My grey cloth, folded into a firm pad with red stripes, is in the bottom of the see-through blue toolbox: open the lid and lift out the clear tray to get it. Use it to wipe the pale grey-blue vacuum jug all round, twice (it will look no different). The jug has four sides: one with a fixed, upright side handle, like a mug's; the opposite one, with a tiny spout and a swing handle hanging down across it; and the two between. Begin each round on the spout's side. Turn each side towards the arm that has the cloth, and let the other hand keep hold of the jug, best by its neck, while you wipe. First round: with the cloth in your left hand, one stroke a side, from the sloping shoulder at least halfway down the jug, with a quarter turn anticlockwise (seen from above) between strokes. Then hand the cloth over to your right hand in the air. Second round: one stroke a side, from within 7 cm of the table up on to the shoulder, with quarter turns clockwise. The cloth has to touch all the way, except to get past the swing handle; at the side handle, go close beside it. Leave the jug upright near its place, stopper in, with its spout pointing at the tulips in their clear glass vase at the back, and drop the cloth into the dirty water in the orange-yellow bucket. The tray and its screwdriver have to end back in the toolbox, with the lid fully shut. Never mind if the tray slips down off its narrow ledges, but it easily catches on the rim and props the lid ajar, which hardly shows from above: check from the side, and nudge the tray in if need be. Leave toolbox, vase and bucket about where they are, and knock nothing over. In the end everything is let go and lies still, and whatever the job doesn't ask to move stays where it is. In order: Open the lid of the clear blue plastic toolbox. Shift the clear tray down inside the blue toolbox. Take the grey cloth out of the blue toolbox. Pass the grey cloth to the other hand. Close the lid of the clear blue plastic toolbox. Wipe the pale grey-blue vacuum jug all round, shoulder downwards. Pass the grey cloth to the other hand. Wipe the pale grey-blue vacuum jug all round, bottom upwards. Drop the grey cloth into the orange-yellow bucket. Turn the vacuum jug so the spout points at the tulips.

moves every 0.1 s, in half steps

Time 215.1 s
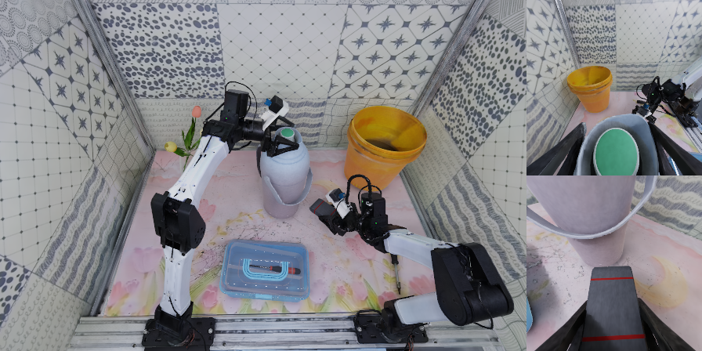C551 R550702369441555559569498572053 L521631391598519504504502400079

R425552517504496505490 L508514509
R453532526 L507514511
R462520533502502504490 L506514513
R462512541502504504490 L505514512
R461508535497502501490 L507512511
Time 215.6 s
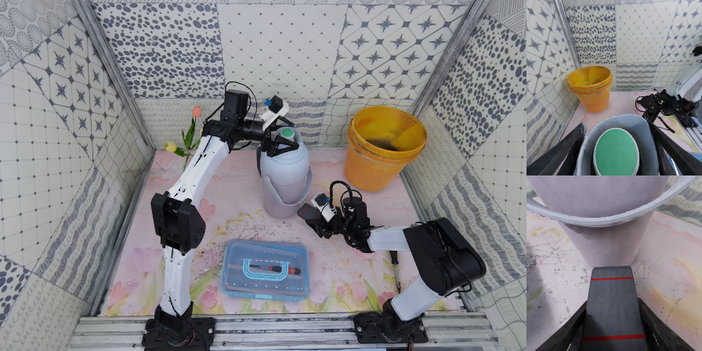C551 R541711371439555557568499574053 L521631391598519504504502400079

R465502524493500500490 L507512511
R480478511494500499490 L508512509
R489468503489500498490 L512514507
R492442502496500500490 L510512506
R491422504501500503490 L510514506
